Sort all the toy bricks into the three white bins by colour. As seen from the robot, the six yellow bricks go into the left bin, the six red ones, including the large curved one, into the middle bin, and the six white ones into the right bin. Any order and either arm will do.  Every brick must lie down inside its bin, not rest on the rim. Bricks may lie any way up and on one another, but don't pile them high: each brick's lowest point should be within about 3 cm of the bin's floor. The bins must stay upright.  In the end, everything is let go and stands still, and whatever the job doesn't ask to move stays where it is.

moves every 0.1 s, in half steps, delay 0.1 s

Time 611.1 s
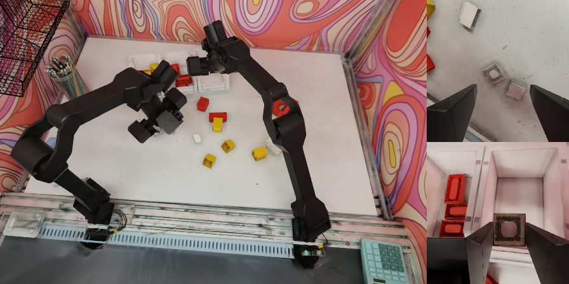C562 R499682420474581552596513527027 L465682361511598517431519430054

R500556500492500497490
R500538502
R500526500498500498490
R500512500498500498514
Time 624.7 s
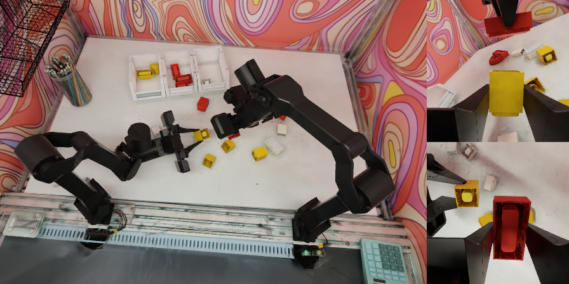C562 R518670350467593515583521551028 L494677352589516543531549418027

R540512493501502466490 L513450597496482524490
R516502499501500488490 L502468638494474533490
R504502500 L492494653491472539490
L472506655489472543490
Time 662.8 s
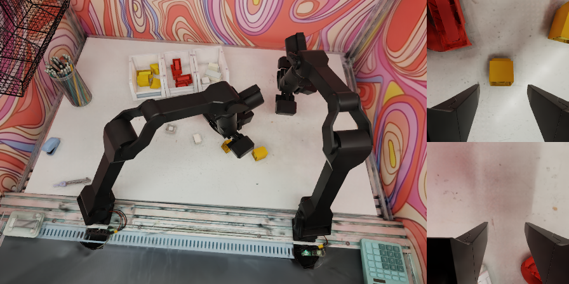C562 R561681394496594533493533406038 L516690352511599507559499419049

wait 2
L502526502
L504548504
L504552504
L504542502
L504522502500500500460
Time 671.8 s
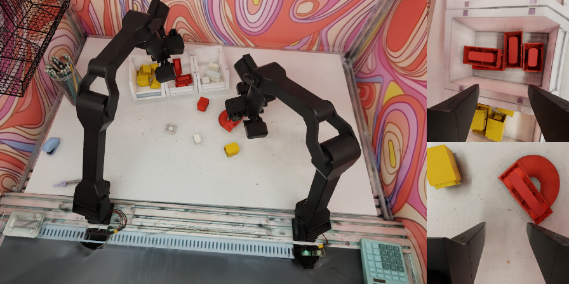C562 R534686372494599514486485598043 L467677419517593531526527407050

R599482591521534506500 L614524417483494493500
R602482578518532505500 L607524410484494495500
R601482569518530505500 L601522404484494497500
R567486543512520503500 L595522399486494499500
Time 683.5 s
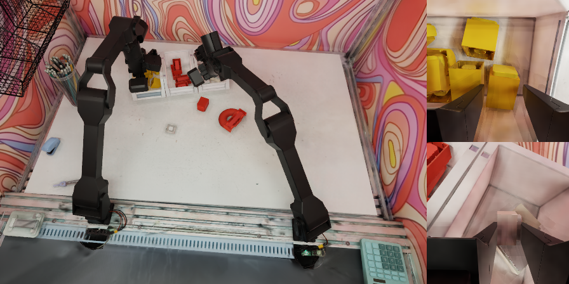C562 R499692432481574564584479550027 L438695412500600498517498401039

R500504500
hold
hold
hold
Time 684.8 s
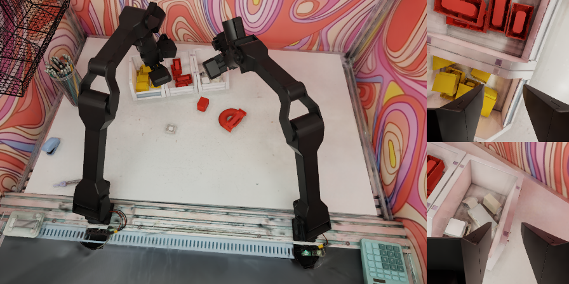C562 R516670421481574565587482546031 L457678410505599514548510413041

R587448407494506502500 L621542461493438486506
R585454401494506504500 L621546455491438487500
R577468400492508505500 L610544449491442489500
R569476403494508504500 L604542446491446491500
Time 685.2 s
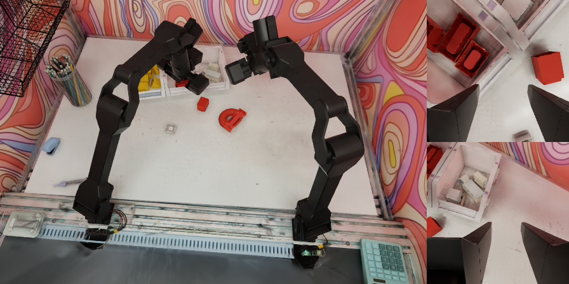C562 R533659403482576562590487542031 L482685402506599513581503441050

R543486433 L567528461494464494500
R523494462 L536516477496478496500
R509498485 L512504495500492498500
R502498494 L504504498
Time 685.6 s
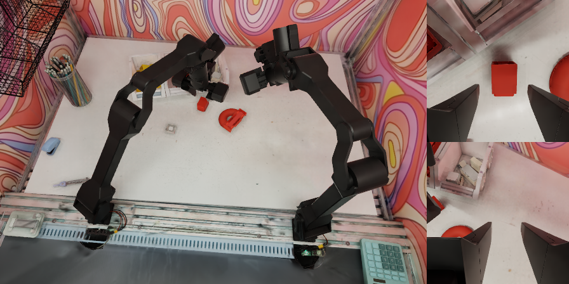C562 R542656391483577561591489540031 L493690395506599511592499461050

hold
hold
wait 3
L500522502
L502544504
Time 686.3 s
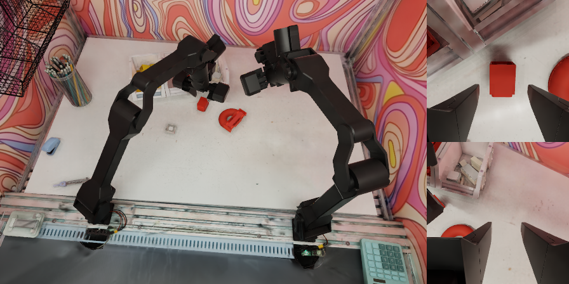C562 R542656391483577561591489540031 L494691395506599512592499462050

L500548502
L500540502
L500522504500500500460
L502510502500502500460
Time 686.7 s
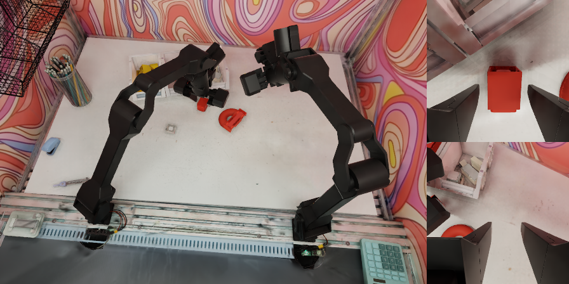C562 R542656391483577561591489540031 L494699395506599512592499462042

L500500500500502500465
L500502500500500500473
L498502500500500500473
L500500500500500500473
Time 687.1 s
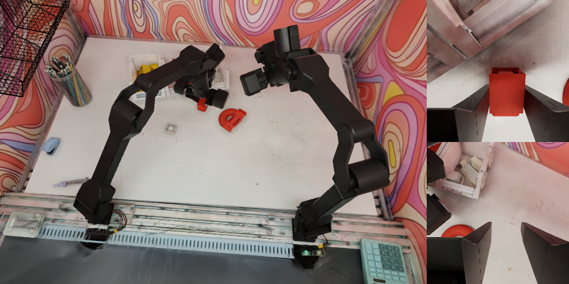C562 R542656391483577561591489540031 L494700396506599512592499461027

L500482500502500498490
L500466500504500498490
L498426504509498491490
L497394512515494485490
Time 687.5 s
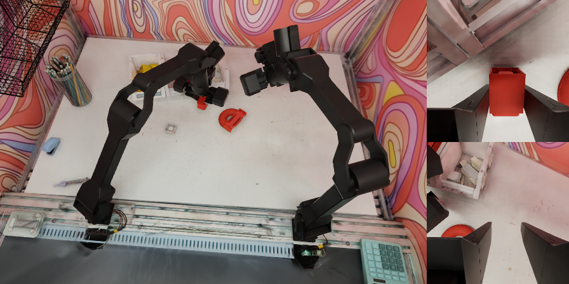C562 R542656391483577561591489540031 L494697396507599513592499461027

L486386547516482467490
L470394581512470451490
L450428608508462443490
L439454617506460443490
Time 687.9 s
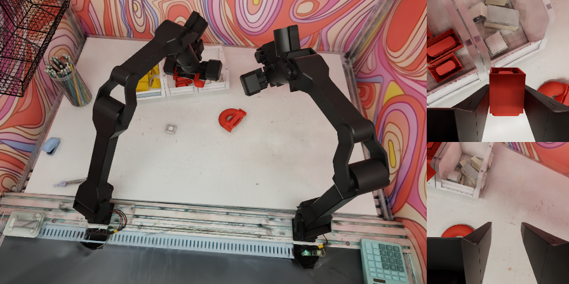C562 R542656391483577561591489540031 L490675408528593525594478475027

L434492605498466452490
L433518589493472460490
L456528551490484479490
L480528524491492493490
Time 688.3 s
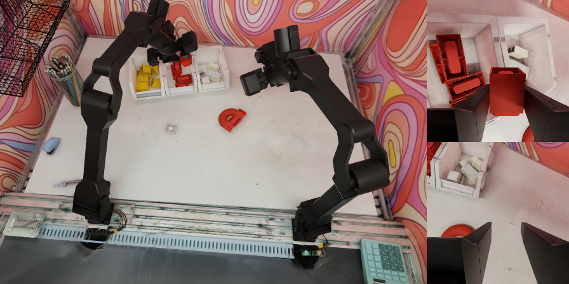C562 R542656391483577561591489540031 L477675427548582533587450497027

L498512504
hold
hold
hold
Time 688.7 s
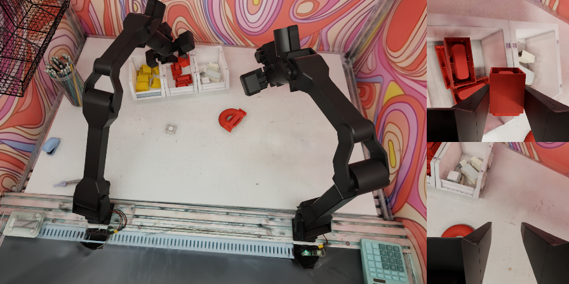C562 R542656391483577561591489540031 L476677429549582531586449500027

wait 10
L500526500
L498548502
L500554500
L500538500
L502520500500500500514
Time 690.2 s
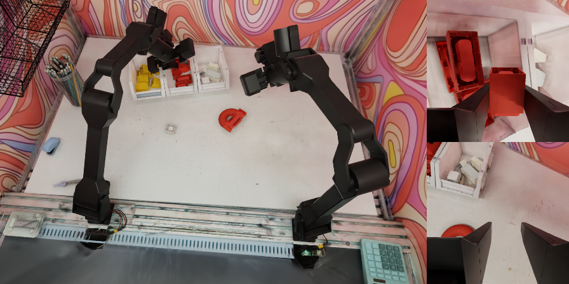C562 R542656391483577561591489540031 L476685428549582531586449500027

L502508500500500500512
L500500500500500500512
hold
hold
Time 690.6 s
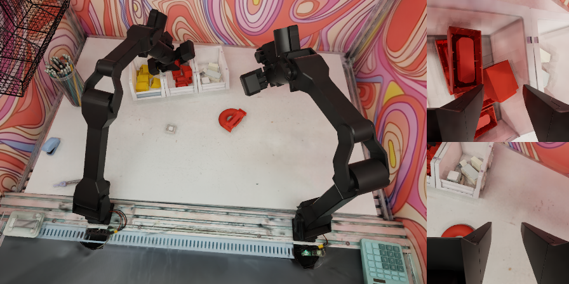C562 R542656391483577561591489540031 L476687428549582531586449500040

hold
hold
hold
hold
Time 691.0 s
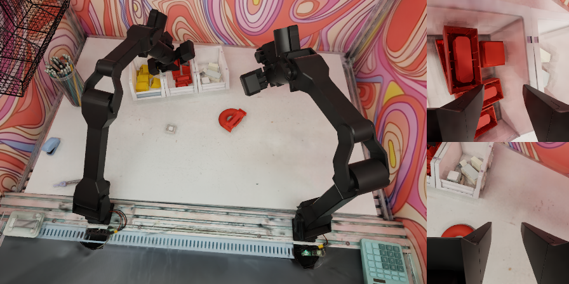C562 R542656391483577561591489540031 L476687428549582531586449500039

R511500491498504500500 L502486500502500498500
R523498480496506500500 L504472498506502498500
R554500444490510499500 L529446482508508503500
R582500414486516497500 L552430468511514507500
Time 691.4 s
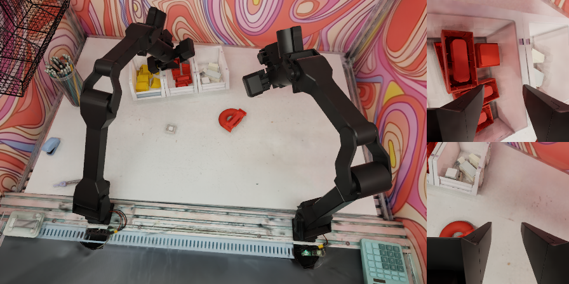C562 R545656388484578560592489538031 L476683428549581533586448499039

R590506395484520495500 L582450444509524515500
R582508391484520497500 L597482428508530521500
R552508422488514499500 L598518418504532528500
R529506454494508500500 L598538412502532530500
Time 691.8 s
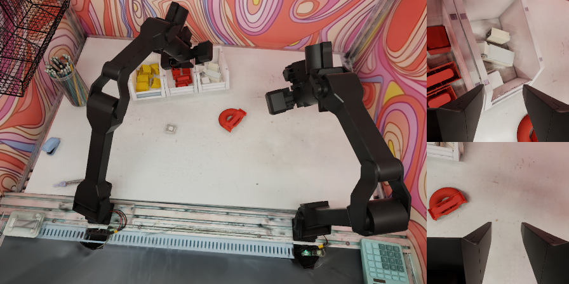C562 R560656370492584554596491528031 L490675419546583531589457483039

R511504483 L587546409502532530500
R504502494 L581548408502534532500
L573546402504536532500
L569540401506536530500
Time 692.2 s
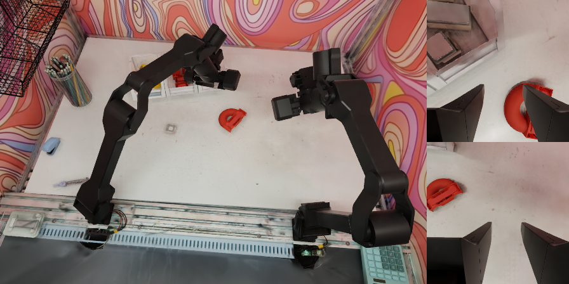C562 R564656365495585552597491524031 L510683398533592522588478458039

L557538403506534530500
L549534408506534528500
L530522440503522518500
L516512469503512510500
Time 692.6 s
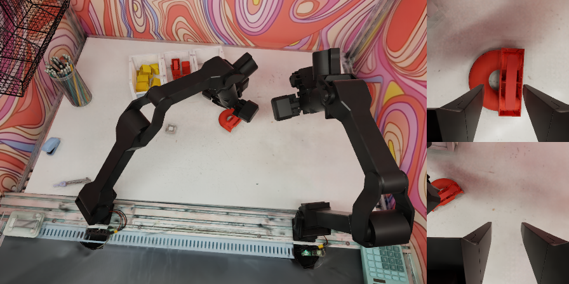C562 R564656364495585552597491524031 L521689379521596519578496437039

L503506492502504504500
L502504496
L498504498
hold
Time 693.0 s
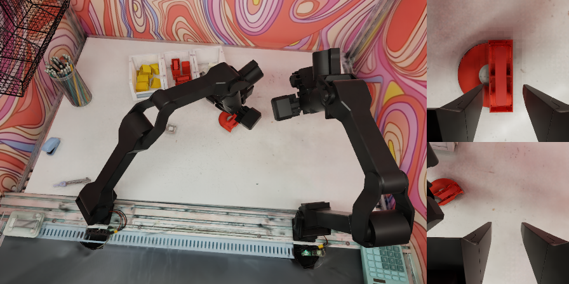C562 R564656364495585552597491524031 L522691377518596519576499435039

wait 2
L504526506500498500500
L509552509500496500500
L507560512
L505550508
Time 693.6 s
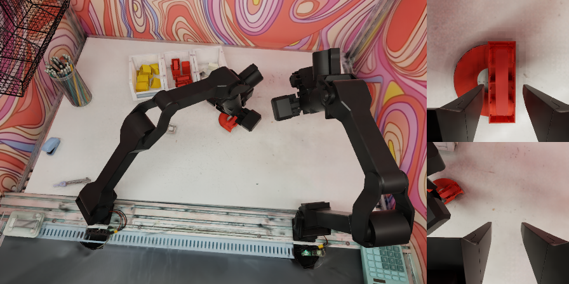C562 R564656364495585552597491524031 L523696378518596520577499436039

L502526506500498500460
L502512500500500500460
L502504500500500500472
L500504498498500502473
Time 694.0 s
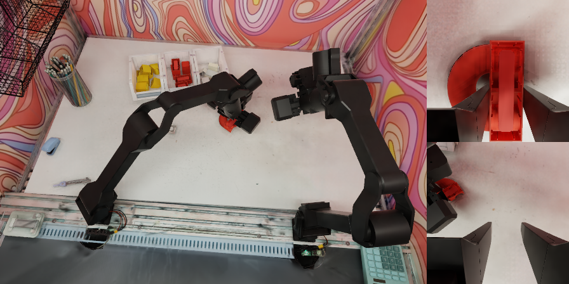C562 R564656364495585552597491524031 L524701379518596520577499436027

L500502498498500500473
L500504498500500500473
L500504498
hold
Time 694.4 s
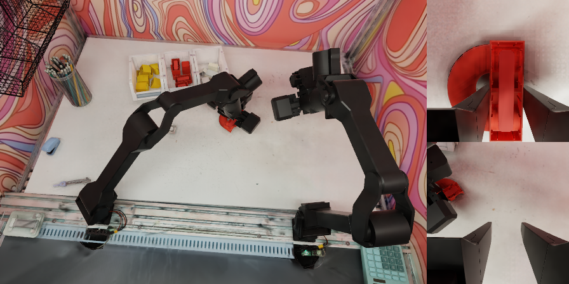C562 R564656364495585552597491524031 L524701379518596520577499436027

hold
hold
hold
L498484502
L496464504502498498490
